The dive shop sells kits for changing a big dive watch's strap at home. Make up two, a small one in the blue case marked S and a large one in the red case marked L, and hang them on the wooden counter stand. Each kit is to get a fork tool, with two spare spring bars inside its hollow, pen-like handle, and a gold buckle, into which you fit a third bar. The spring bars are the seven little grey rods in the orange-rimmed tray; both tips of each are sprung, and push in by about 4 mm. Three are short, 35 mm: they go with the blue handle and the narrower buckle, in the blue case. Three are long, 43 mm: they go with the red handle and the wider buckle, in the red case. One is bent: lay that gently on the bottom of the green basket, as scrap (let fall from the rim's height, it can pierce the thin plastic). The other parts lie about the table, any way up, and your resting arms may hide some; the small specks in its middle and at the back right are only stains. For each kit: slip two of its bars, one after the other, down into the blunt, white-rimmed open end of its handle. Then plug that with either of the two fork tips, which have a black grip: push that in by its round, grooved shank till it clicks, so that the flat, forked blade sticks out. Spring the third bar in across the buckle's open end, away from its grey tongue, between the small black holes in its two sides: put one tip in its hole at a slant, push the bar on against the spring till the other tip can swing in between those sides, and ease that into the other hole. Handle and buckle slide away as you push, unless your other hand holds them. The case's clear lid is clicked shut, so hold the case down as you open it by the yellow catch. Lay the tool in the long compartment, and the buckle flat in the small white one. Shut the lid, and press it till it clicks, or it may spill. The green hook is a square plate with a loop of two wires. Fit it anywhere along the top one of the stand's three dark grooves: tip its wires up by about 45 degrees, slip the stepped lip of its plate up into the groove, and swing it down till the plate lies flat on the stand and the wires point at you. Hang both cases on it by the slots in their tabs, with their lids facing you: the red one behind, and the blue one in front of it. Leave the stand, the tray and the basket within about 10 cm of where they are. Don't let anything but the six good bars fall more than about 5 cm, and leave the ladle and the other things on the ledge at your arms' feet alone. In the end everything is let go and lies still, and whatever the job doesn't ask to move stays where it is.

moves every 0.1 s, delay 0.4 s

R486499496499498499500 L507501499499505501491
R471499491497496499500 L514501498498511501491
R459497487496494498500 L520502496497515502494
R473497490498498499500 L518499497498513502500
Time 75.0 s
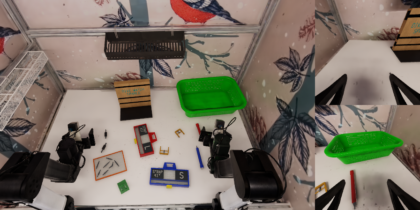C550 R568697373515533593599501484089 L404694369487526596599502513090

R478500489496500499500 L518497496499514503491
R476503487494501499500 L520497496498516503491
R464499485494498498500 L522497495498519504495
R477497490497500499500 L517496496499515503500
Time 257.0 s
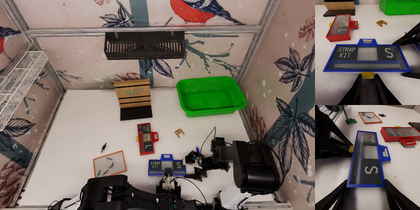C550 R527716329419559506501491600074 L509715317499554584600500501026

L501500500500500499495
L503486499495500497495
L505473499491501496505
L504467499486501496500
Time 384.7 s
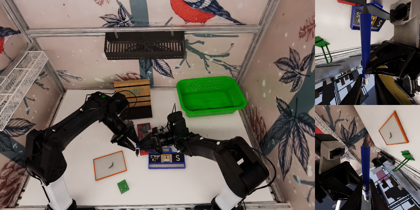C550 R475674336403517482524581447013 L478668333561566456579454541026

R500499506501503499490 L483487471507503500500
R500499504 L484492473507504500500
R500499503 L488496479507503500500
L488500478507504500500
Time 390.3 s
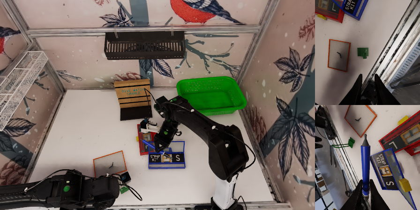C550 R498687336468590471535540585013 L454691296522593530549515414026

R524528490514481486490 L503505509504498500500
R524528491515481486490 L502505509504498500500
R522527493514482486490 L501504507504498500500
R521526493513484487490 L500503505503498500500
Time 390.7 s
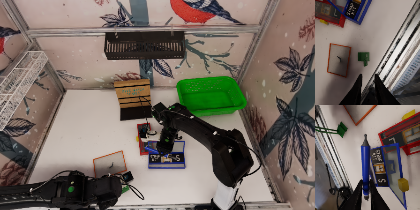C550 R502693334481596482521522595013 L457692297525591532550516415026

R518523494511487488490 L501501503
R516521494506492490490
R513519494503495492490
R512518493500498493490
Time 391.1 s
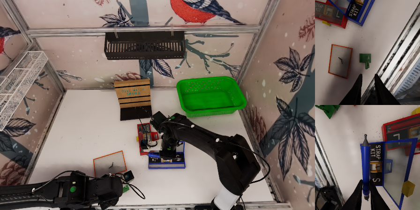C550 R506699334490599495505505600013 L457693299525590535551519416026

R512519491498499493490
R513519489497499493490
R513520488497500493490
R514519487496500492490
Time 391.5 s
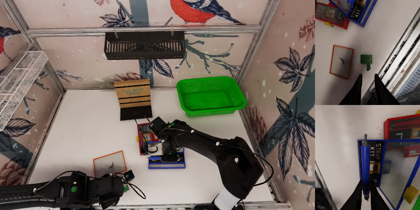C550 R507703335493600503498497600013 L457693300525590537551520416026

R514516488496500492490
R513514488496500492490
R514513487495500492490
R514514486495500492490
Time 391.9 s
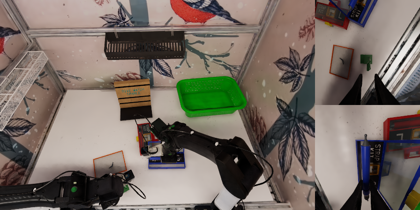C550 R507705335492600504498496600013 L457693300525590537552520417026

R514514486495500492490
R513512487495500492490
R510509490496500494490
R506505494497501496490
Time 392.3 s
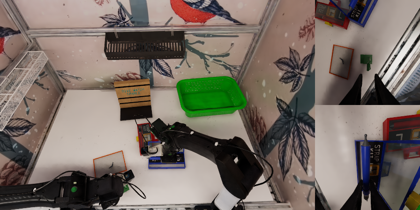C550 R507705335492600505497495600013 L457693300525590537552520417026

R503502496
R501500498
hold
hold
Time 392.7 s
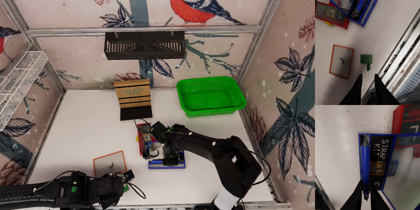C550 R510708333498600501496499600013 L457693300525590537552520417026

hold
hold
hold
R498507500 L504509502499501499500
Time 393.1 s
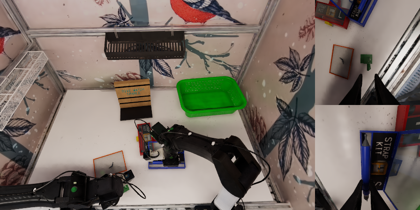C550 R511708332499600500497500600013 L457693300524590536552520417026

R498514499 L507517503498502499500
R498515498500499500490 L508517503498502499500
R498515499 L511514505499502498500
R497512501 L514509506500502496500
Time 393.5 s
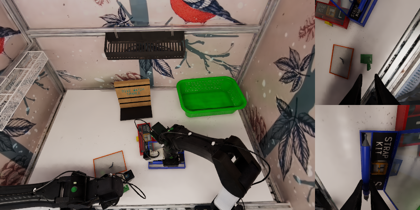C550 R511708332499600500498500600013 L457693300524590536552520417026

R497509502 L513510506501502496500
R498506502 L512510506501502496500
R498503502 L511508506501502496500
R498502502 L510503505501502497500
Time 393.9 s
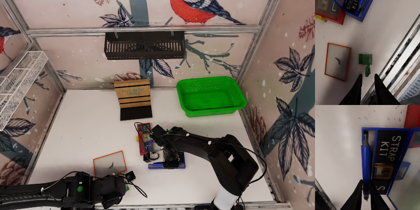C550 R511713331500600499497501600013 L458700301522591534552519416026

R499502501 L510503504501502497500
R499502501 L510504504501502497500
L509506505501502497500
L508506505
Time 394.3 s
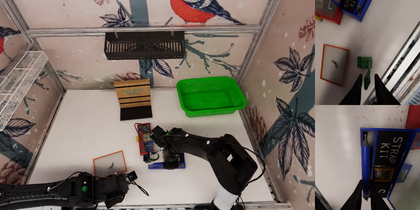C550 R511714331500600500497500600013 L459703302523591534552518416026

L507503504
L507500503
L506499502
L505499502
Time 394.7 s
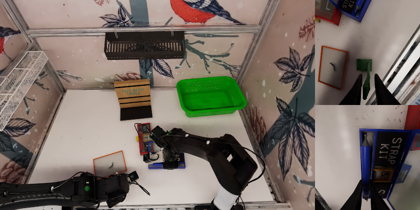C550 R510714331499600500497500600013 L460705303523591534552518416026

L505499502
L504499502
L504499501
L502500501
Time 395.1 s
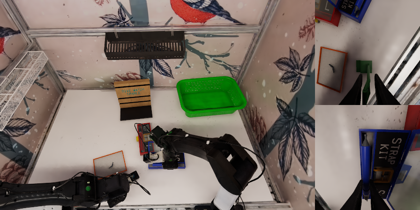C550 R510714331499600500497500600013 L460705303524591534551518416026

hold
hold
hold
hold
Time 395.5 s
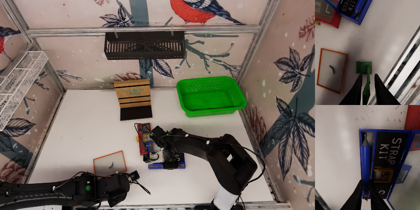C550 R510714331499600500497500600013 L461705303526590535551518416026

R496497503502501500490
R492494507504502501490
R492494508503502501515 L500500500500500501474
R493494508503503501515 L500500500500500501474
R493493509503503502513 L500499500500500500488
R494494507503502502500 L500499500500500500495
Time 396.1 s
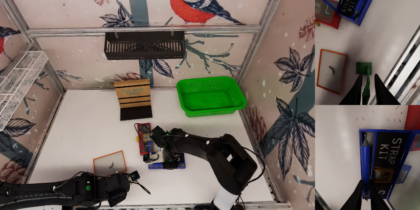C550 R510714331499600501497499600013 L461705303526590535550518415026

R494494507502502502500 L500499500500500500495
R495494507502502502500 L500499500500500500495
R498477503 L501478500500500498495
R503463498 L500458501501500497495
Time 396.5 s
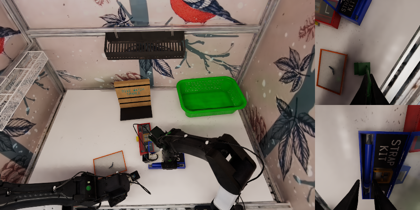C550 R510714332500600501498499600026 L461705303526590535550518415006

R510459499502501501500 L500452513501501499495
R515461501503501501500 L500455526501503501495
R520476500502502499492 L496470534500505505495
R522487499501502498492 L496478534500509506495
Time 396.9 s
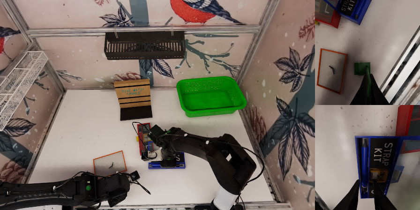C550 R508710333498600503499497600026 L461703303525590534550518415006

R522492499501502499495 L500479532501511504495
R519488502502502501494 L505477534502512501495
R516485505503502501494 L509477536504513499495
R514483507504501502500 L511477539504513498495
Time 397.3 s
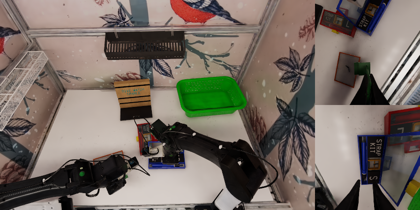C550 R511701334497600506501494600019 L461691314525590536552519417006

R510486506504500502500 L511481529504511498495
R510484508504501502500 L512481532505511497495
R511482509505501502500 L512481535506511497495
R514480510505502503500 L511479545506510497495
